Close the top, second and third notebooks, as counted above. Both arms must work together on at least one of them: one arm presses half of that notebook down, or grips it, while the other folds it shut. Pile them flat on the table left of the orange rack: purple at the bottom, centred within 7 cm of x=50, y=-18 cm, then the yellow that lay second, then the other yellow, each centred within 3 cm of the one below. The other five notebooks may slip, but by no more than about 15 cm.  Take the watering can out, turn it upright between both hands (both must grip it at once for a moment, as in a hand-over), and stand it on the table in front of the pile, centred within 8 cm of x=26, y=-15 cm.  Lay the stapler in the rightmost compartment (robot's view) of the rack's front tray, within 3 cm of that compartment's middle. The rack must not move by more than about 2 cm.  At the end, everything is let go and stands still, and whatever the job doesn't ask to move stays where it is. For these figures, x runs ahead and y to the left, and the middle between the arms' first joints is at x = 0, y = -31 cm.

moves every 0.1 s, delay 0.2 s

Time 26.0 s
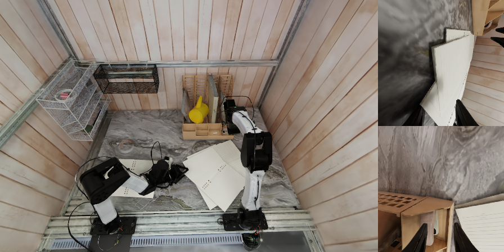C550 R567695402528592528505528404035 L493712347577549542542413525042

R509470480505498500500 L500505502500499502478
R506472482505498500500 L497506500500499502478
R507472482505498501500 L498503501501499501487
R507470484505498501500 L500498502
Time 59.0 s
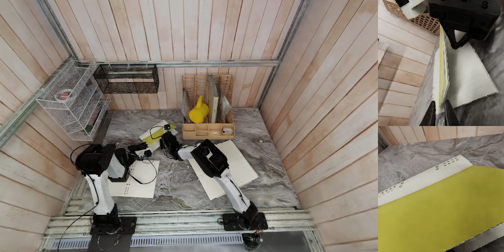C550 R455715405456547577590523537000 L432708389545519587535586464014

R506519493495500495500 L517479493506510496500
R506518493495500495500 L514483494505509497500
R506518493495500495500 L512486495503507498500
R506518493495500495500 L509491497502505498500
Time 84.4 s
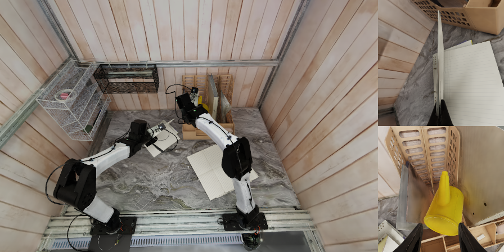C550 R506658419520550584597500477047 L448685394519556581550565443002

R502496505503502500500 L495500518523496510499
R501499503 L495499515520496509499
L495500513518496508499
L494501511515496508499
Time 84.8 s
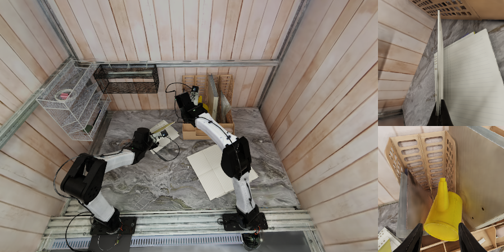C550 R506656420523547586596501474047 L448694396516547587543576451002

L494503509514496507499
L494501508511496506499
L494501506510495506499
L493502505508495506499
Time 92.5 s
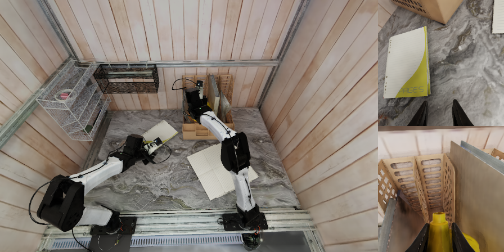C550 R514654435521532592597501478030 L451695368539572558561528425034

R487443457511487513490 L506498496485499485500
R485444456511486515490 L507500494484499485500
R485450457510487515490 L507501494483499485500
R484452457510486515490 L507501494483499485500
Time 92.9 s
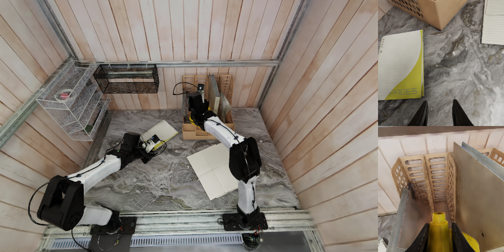C550 R512651422509534594599506488030 L452693368548571552564512424034

R483454456509485515490 L507500494483500484500
R485456458508486515490 L507500494484500485500
R484456456509485516490 L507499493483500484500
R483458454510483517490 L508498493482500482500
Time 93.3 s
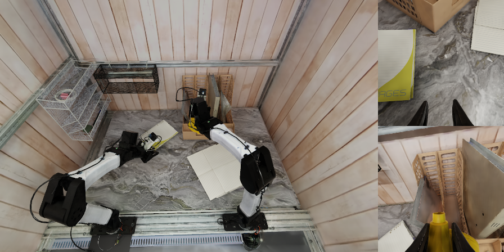C550 R509649409494534594599514501030 L453692367557569544565494424034

R485462461510485515490 L507498495484500484500
R483464462512484516490 L507497494482500483500
R480466462515482517490 L508496493481500481500
R479473459516479518490 L509495493479500479500
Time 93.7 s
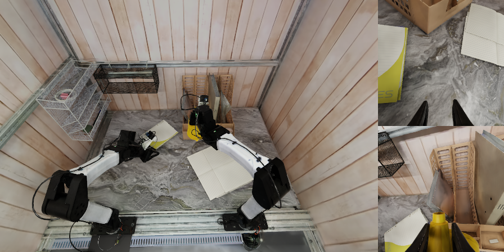C550 R506648398478532592596523514030 L454692365567565536563476426034

R477472460519478520490 L509495492478500478500
R476468462521477521490 L510494492478500477505
R475465462522477522490 L509492492478500477505
R474462461523476523490 L509492493478501476500
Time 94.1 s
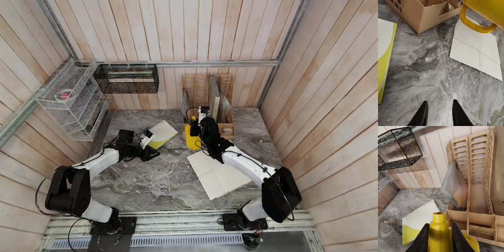C550 R502656386459525588589531533030 L456691364578557526557453433036

R475460460524476524490 L509492493478501476500
R476459460524476523490 L508493493479501477500
R479458463523478522490 L507494493480501479500
R482455469522482520490 L505496493482501482500
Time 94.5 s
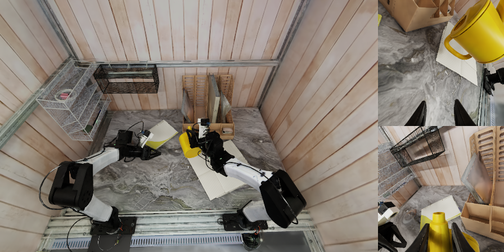C550 R497662375439511579576539553030 L458688363588543518545432443038

R484459473519484518490 L504498494484500484500
R487465476517487516490 L503499495486500487500
R489467478515488514490 L502499496487500488500
R491469481513490512490 L501499499489501490500
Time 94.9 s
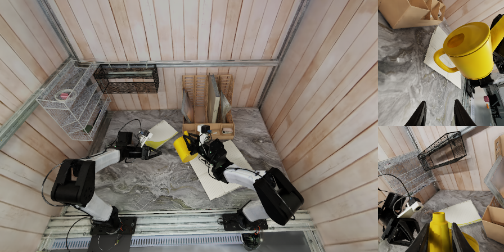C550 R493660368428495569562541567030 L459687361594532514535420452038

R492469483513491511490 L501501499490501491500
R493471484512492510490 L500502498490501492500
R494474485510493509490 L500503497491500494500
R495474488509495508490 L501501496487500489500
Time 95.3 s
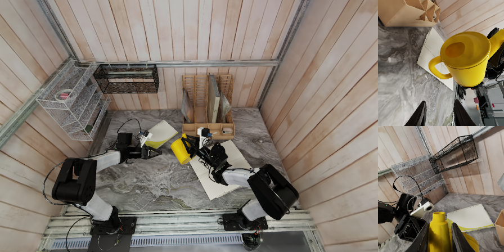C550 R491660365424487563554540574030 L460686361596525513528415456038

R497473490508496507490 L502500496483500485500
R497475493507497507490 L502500497485501487500
R498477494506498506490 L501498501490501491500
R498478494506498505490 L500494503496501494500
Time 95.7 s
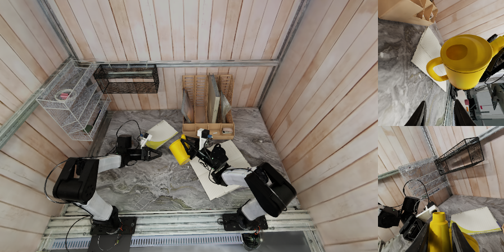C550 R490659363422484561551540576030 L461687359598517512520408467038

R498479494505498505490 L499497501497501496500
R499481495505498504490 L499502499496501498500
R500483497504499504490 L498505499496501499500
R500485498504500503490 L498506500496501499500
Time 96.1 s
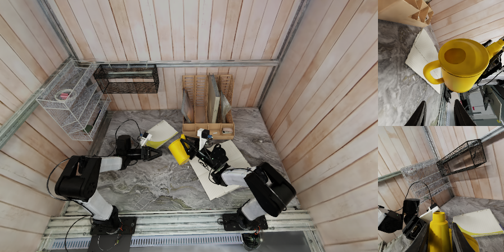C550 R490657363422481560549540577030 L461685360599513511516407467038

R500487499503500502490 L498504500497501500500
R500491500 L499502500
R500495501
L500498502
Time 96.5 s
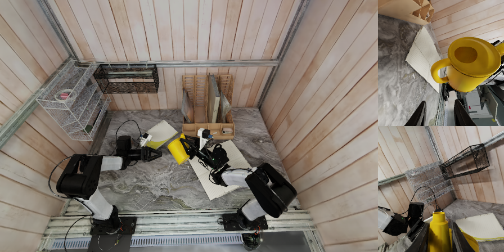C550 R490653362422477558548538579030 L461687359599512510515405471038

R500502502 L500497502
R500502502 L500497502
R500502501 L500498501
R500503501
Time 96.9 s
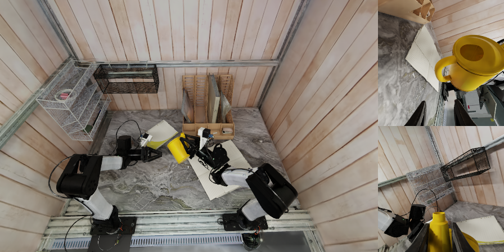C550 R490653362422476558548538579030 L461686360599513509515406471038

R500503501
R500503501
R500503501
R500503501
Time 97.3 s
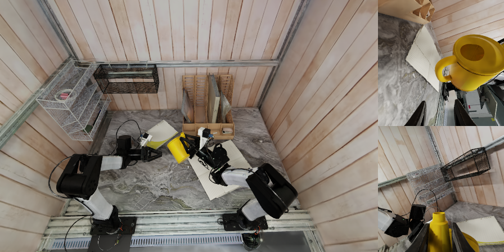C550 R490653362422476558548538579030 L461686360599513509515406470038

R500503501
R500502500
hold
hold
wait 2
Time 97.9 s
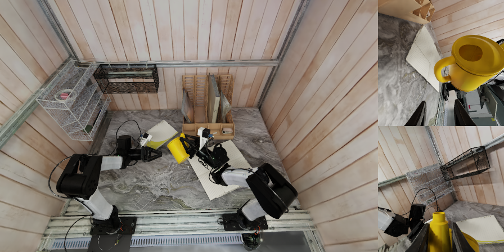C550 R490653362422477558548538579030 L461686360599513509515406470038

hold
L513505502501501499500
L525510503501503499500
L534515504501504499500
L535519504499503499500
L525513507
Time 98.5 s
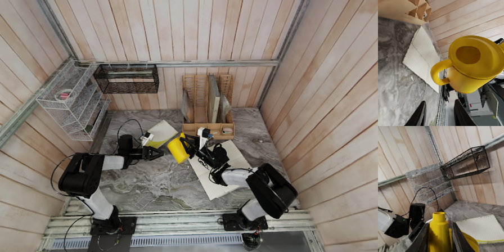C550 R490653362422477558548539579030 L466687360599511505512406468038

L520507509
L518505508
L518506506
L514509505
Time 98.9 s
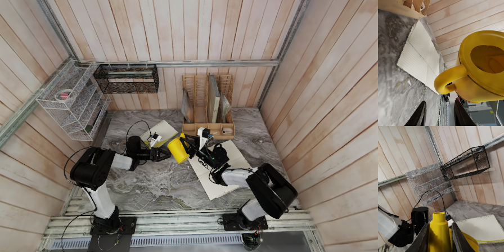C550 R490653362422477558548539579030 L473689360599510503511407466038

L511509505498498501500
L510509505498498501500
L512510504498498501500
L512511502497498501500
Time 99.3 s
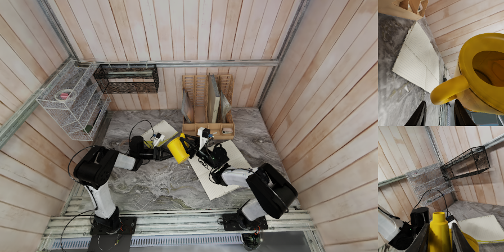C550 R490653362422477558548538579030 L477689361599510503510407465038

L512512502497498501500
L511511503497498501500
L508510504497497501461
L505509503497497501461
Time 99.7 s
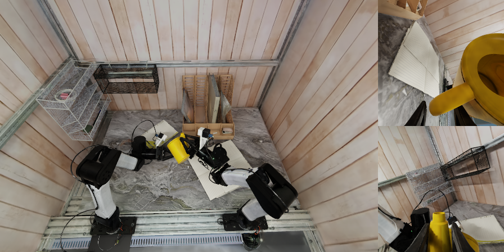C550 R490653362422477558548538579030 L480689361599510503510407465038

L503510503497498501482
R500502501 L503509502498498501486
R500502501 L503509502498498501486
R499502500 L503509502498498501486
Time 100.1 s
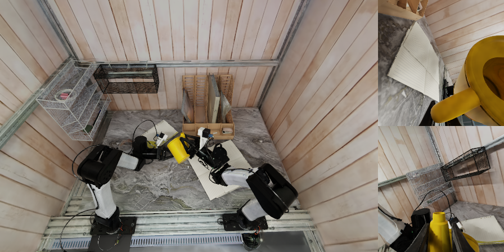C550 R490653362422477558548538579030 L480690361599510503510407466015

R499502500 L503509501
L502508501
L502506501
L501505501
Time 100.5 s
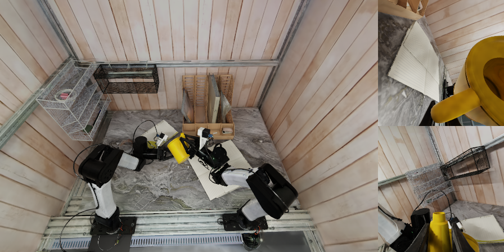C550 R490654362422478558548538579030 L481690361600509503510406467015

L501504501
R500498500 L501504501
R499498500 L500504501
R499498500 L500503501
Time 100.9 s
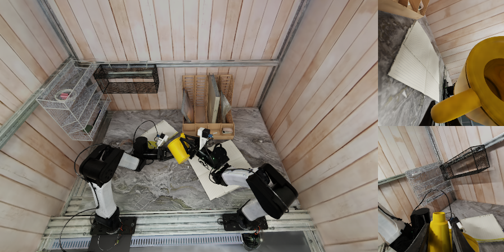C550 R490654362422478558548538579030 L481691361599510503510406468014

R500497500 L500503501
R500497500
R500496500
R500496500
R500496499500500502531
R500496499500500502531
R500497499501500501527
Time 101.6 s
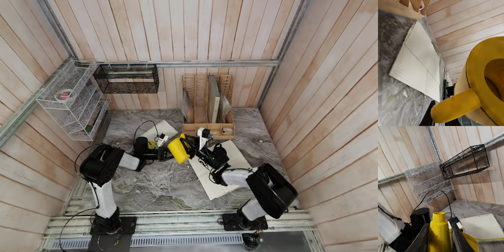C550 R490654362422478558548538579032 L481691362599510504511406468014

R500503502 L498495496500503499490
R499507503499501497500 L497491495501504498490
R499508503499501497500 L498491494500504498490
R499508503498501497500 L499491494501504498490
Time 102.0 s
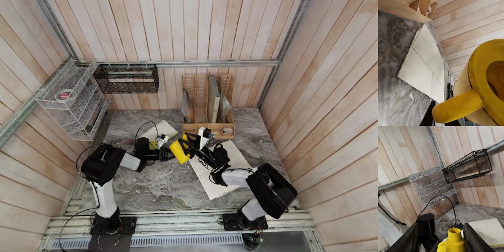C550 R490651361422474557546539580059 L482694363599513508515406469014

R511506494498501497500 L499491495501503498490
R524502486498501497500 L499492497501502498490
R536498480 L489493499507501503490
R542496479 L480495501513500508490
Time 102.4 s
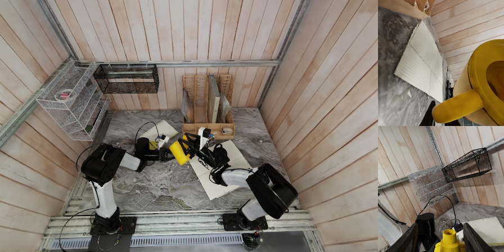C550 R492652360422476558547539579059 L482694361599512504513406469014

R541501485499498498500 L473498501518499512490
R539508489496496497500 L472505500520499514490
R523513492494495497500 L473512498520500516490
R507514491494494497500 L473514499519500518490
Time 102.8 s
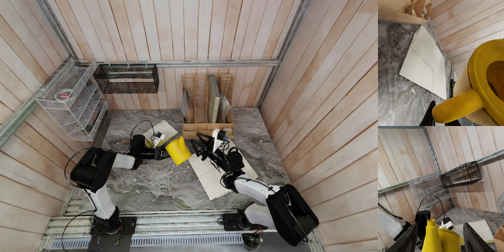C550 R508646357426472561551535578059 L474689362598518508520413454014

R495515491494493498500 L472512501520499518490
R496516494494495498500 L471510502521499518490
R497513495495496499500 L469510501522500519490
R498512495496497499500 L469511501521500519490
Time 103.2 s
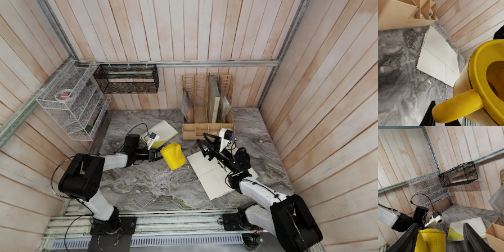C550 R510646356424473560549536579059 L466691361594530514532428439014

R499510496497498499500 L468510502521500519490
R500505498 L467510502521500519490
L466510501521500519490
R500498499 L465511500521500519490
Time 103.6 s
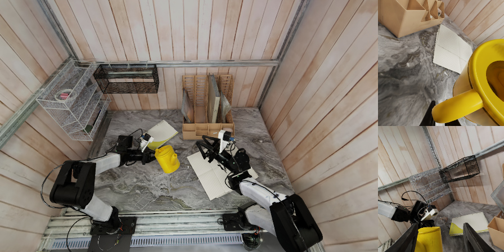C550 R510650355422477559548539579059 L456692361588541523543449426014

R500498499 L465514498520500518490
L465516496518501518490
L467518497517501517490
L471516497515501516490
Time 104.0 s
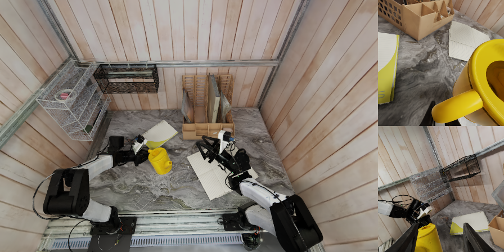C550 R510649355422477558548539579059 L445693362581548535551474418014

L479514497511501513490
L486515497507501510490
L491517498504501507490
L493519498502500505490
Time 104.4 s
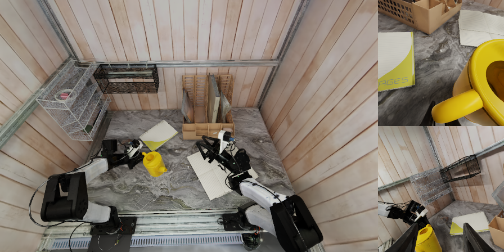C550 R510649355422477558548539579059 L438696361575552542553493415014

L493517500502500504490
L495514500500500503490
L496515501
L498517500
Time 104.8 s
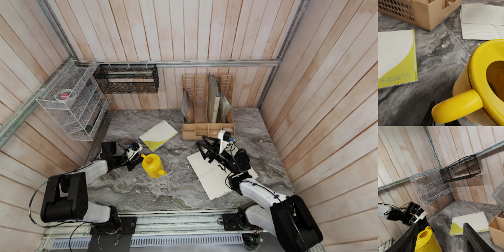C550 R510649355422477558548539579059 L436699361573552544552499415014

L498520499497499501490
L499520498497499501490
L499516499497499501525
L498512500497499501525
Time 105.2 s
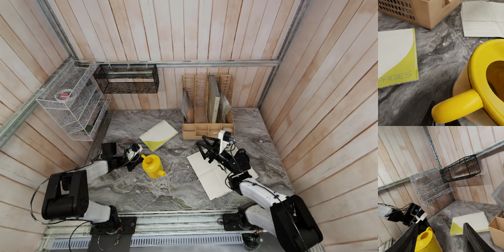C550 R510649355422477558548539579059 L436701360573552544552500415014

L498510500497499501520
L499511499495499501500
L499511498495499501500
L499511498495499501500
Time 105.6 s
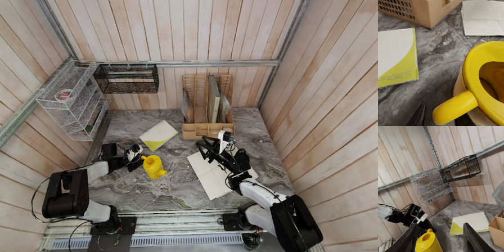C550 R510649355422477558547539579059 L436702361573551545552501415037

L499510498496499501500
L499507499497499501500
L499504499
L500502499
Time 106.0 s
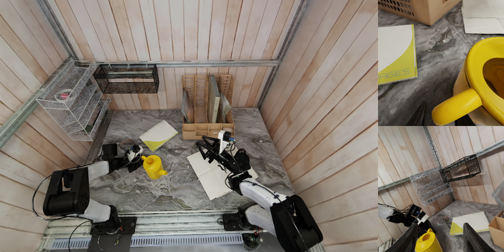C550 R510649355422477558547539579059 L436704361573553544552499415037

hold
hold
hold
L491494494
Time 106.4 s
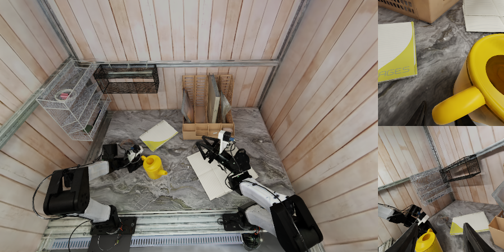C550 R510649355422477558547539579059 L436704361572554544553499415037

L483488490
L477480486
L479470486503503499500
L485463487504505498500
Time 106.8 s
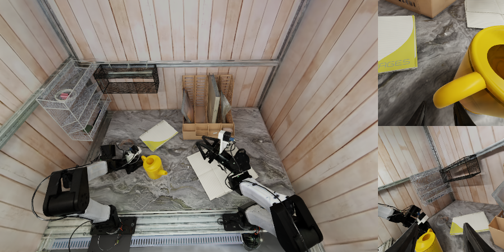C550 R510649355422477558547539579059 L430705358570556544556496417037

L489462485503505498500
L492461484502505498500
L493459484502505497500
L498469488502504497500
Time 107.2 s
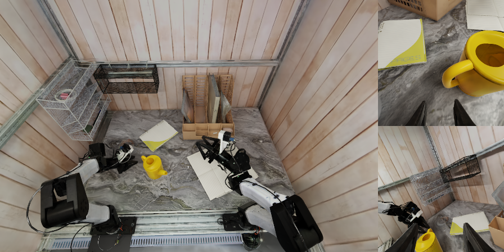C550 R510649355422477558547539579059 L424695356569556545556498417037

L502479490501504497500
L506488491501504497500
L505489495502503497500
L503488499504502497500
